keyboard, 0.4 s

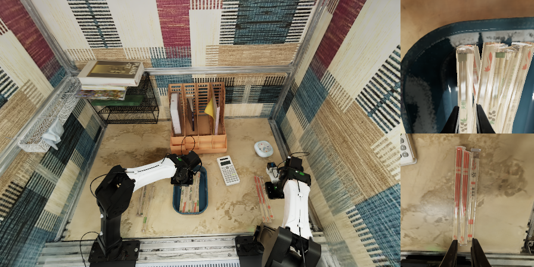R 310 797 305, -2 98 19, 100 0 8, 19. L -93 868 389, 0 99 16, 100 0 -3, 19. Camera 915, -1 77 63, 100 1 0

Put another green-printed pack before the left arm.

R> a19 r3 w9 x1 L> f1 s1 x1
